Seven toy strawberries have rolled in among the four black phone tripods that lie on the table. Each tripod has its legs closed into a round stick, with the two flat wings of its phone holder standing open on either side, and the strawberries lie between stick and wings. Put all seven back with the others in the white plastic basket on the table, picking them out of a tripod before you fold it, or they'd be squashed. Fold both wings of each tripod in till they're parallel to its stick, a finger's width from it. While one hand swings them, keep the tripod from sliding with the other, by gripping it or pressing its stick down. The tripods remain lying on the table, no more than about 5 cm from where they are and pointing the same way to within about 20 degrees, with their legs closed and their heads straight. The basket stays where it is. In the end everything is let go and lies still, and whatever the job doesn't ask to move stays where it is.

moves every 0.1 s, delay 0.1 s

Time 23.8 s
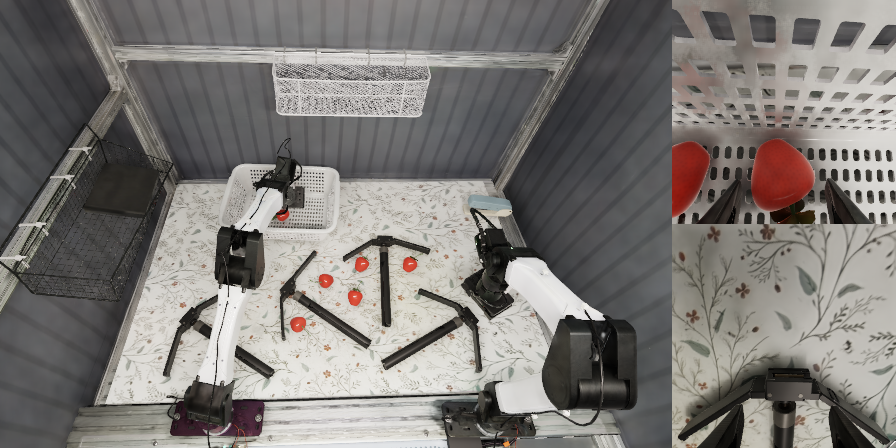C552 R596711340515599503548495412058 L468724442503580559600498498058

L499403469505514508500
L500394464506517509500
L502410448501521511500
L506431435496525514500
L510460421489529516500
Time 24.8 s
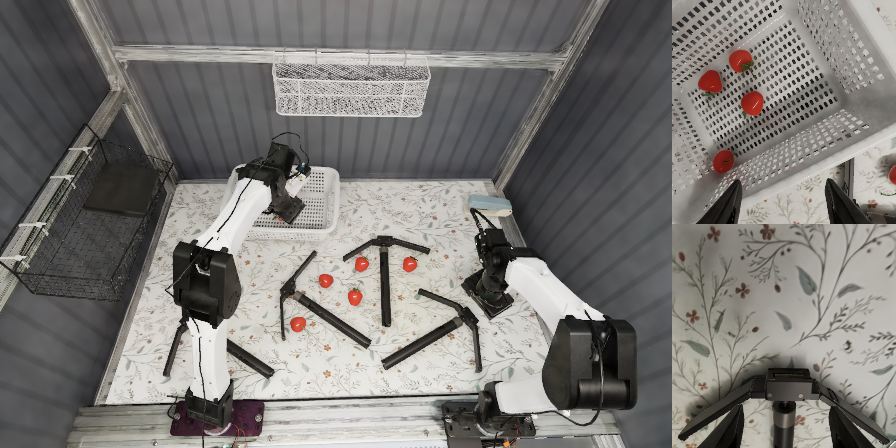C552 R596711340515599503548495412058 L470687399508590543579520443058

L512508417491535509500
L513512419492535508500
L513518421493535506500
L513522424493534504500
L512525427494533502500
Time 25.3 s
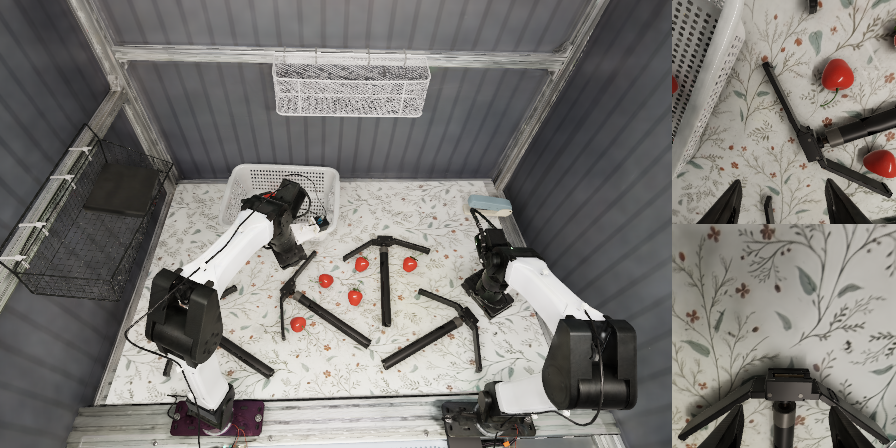C552 R596711340515599503548495412058 L473694367511596525544517412058

L512526430495532501500
L511523438496528500500
L510520445496524499500
L507514458497518498500
L504512465497513498500
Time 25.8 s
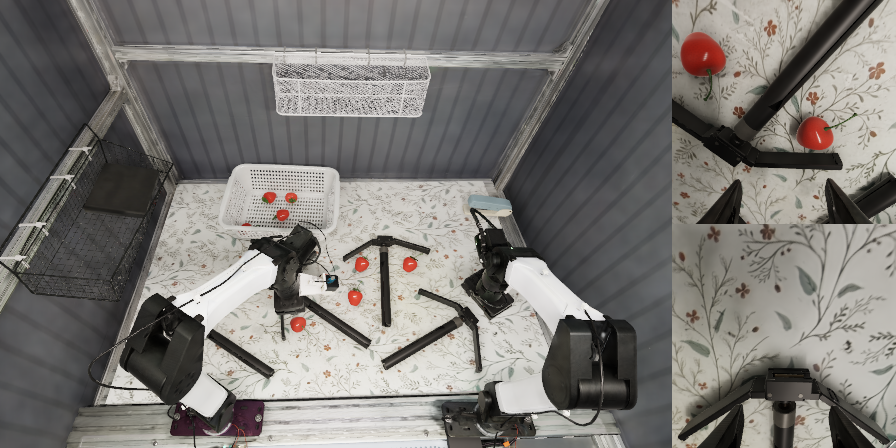C552 R596711340515599503548495412058 L475705341512599510508509401058

L502505477498507498500
L501501486499504497500
L500498491500502497500
L499498491
L498498491
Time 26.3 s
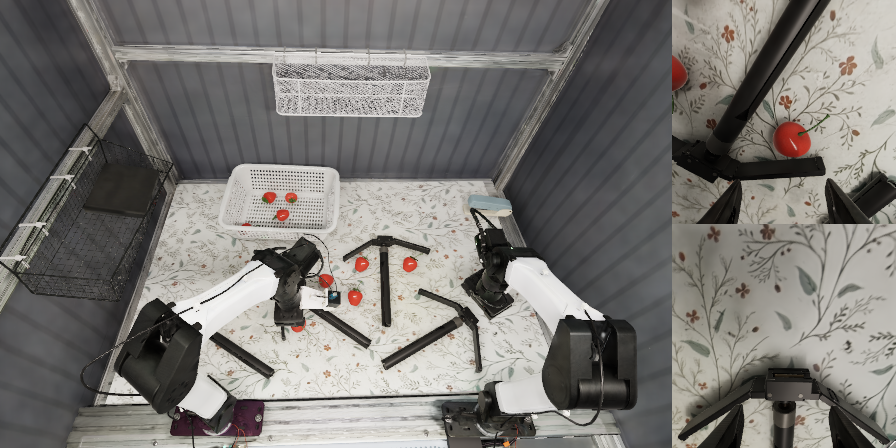C552 R596711340515599503548495412058 L476708337513599507500508400058

L498498491
L499498493
L500499495
L499501496
L499501497
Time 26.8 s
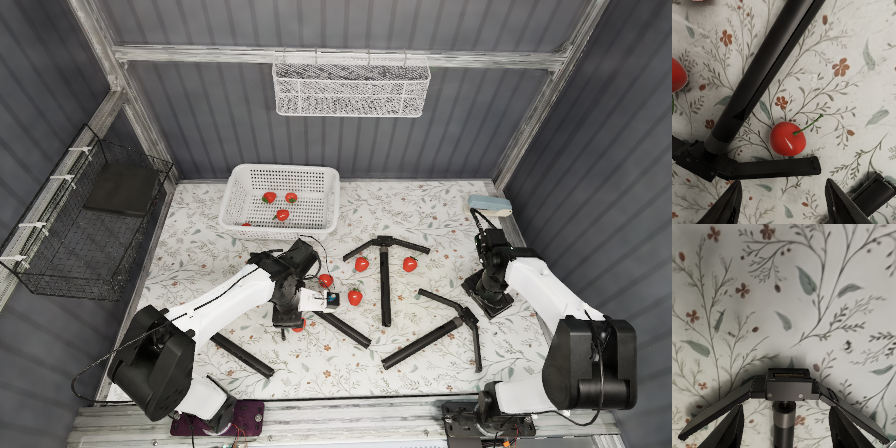C552 R596711340515599503548495412058 L476707335516598508499508400058

hold
hold
hold
L504512505502500499500
L508524510504499498500
L507534509503499498500
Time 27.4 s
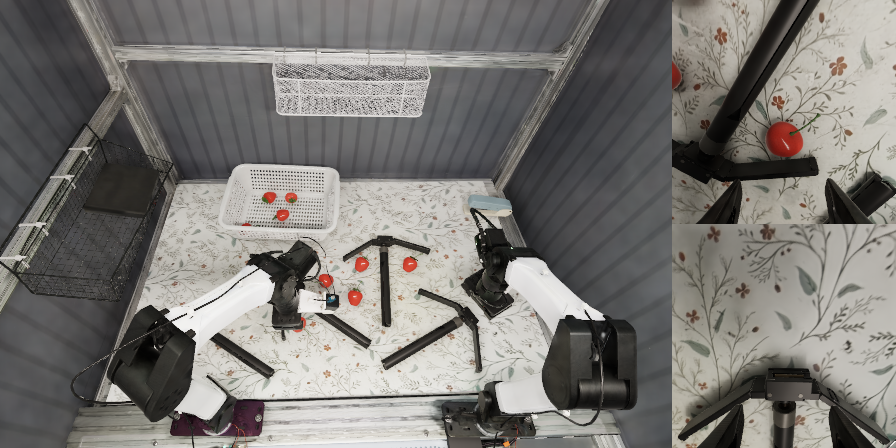C552 R596711340515599503548495412058 L476709334516598507499508400058

L507537509
L506534508501499499500
L505529507
L505522506501499500500
L502518503500499501500
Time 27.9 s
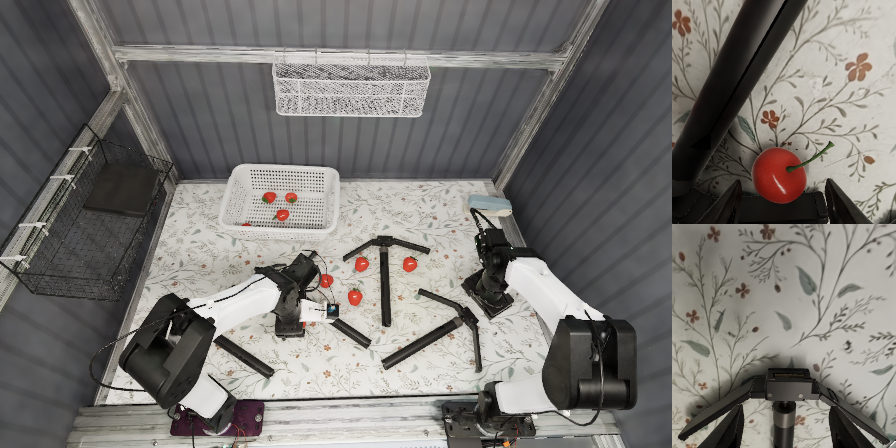C552 R596711340515599503548495412058 L476721334516599507499507400058

L502512503
L501509503
L501507502
L500506502
L500506501
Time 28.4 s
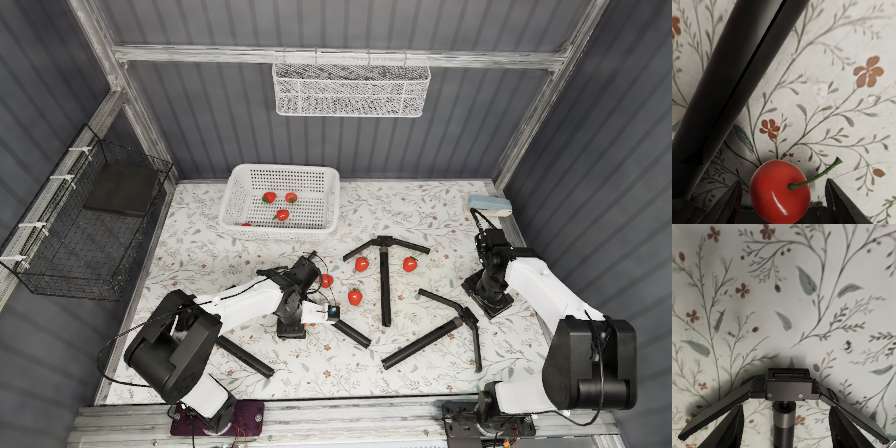C552 R596711340515599503548495412058 L477723335516598507498508400058

L499506501
L499505501
L499503502
L499501502
hold
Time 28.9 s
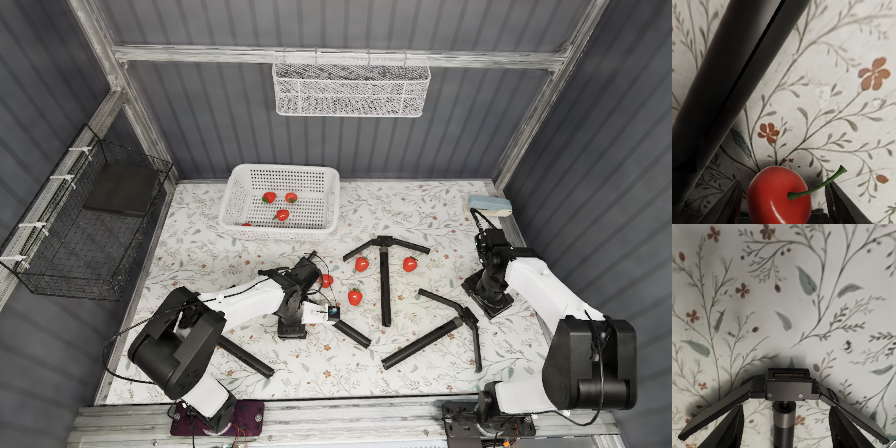C552 R596711340515599503548495412058 L477724335515599507499507400058

hold
hold
L499500501500500500495
L500500500500500500495
L500500500500500500490
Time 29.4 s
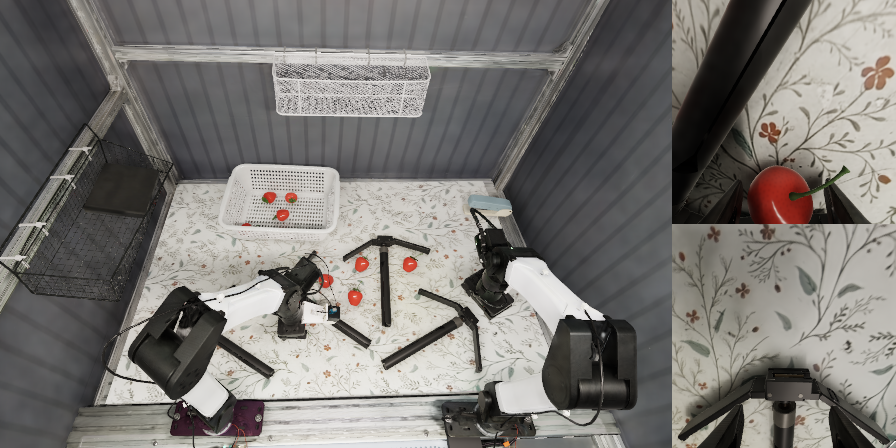C552 R596711340515599503548495412058 L477724335515599507499507400055

L500500500500500500490
L500500500500500500490
L500500500500500500490
L500500500500500500490
L500500500500500500490
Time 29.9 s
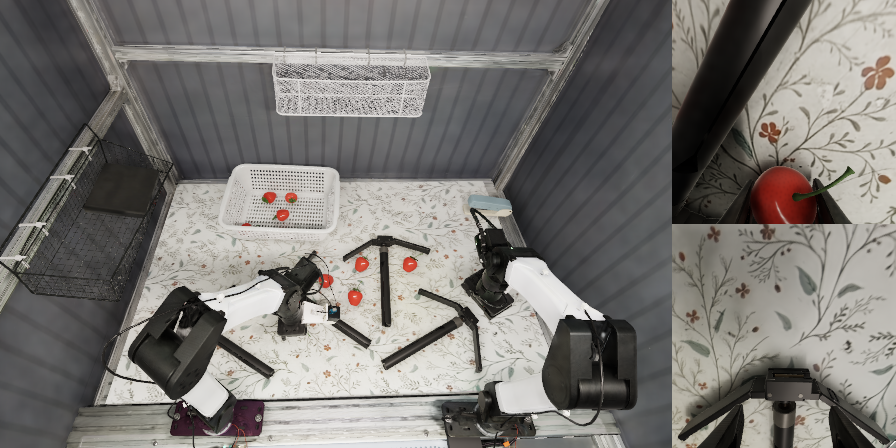C552 R596711340515599503548495412058 L477724335515599507499507400038

L494486494498498503490
L488472489496496506490
L484452504500491506495
L483435523505488505495
L480434545509484504495
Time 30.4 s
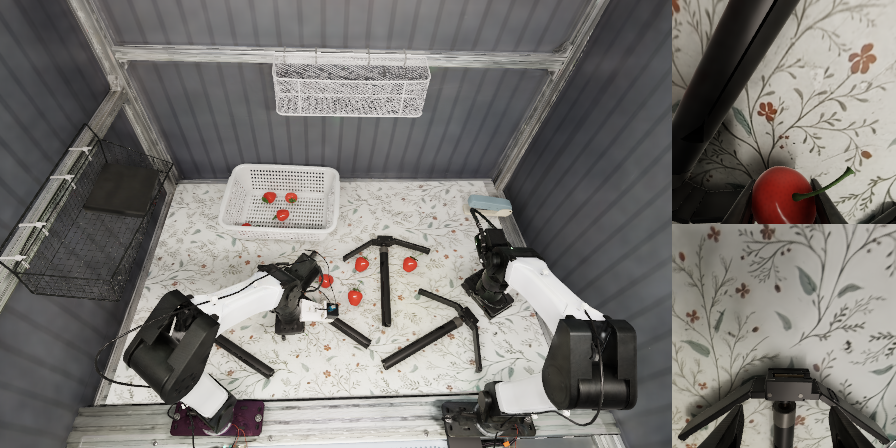C552 R596711340515599503548495412058 L475717335510599506503506400036

L474441558510480504505
L469453561509479505500
L468462562508478505500
L469466563508479504500
L469465566509479503500
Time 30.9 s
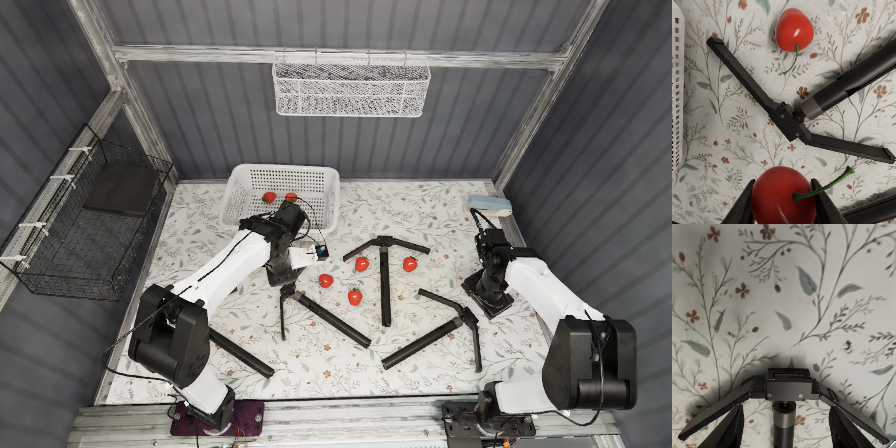C552 R596711340515599503548495412058 L467697361504597524529521407036

L470465568510478502500
L469466570511478502500
L469471571512477501500
L468475572513477500500
L468483576515476499500
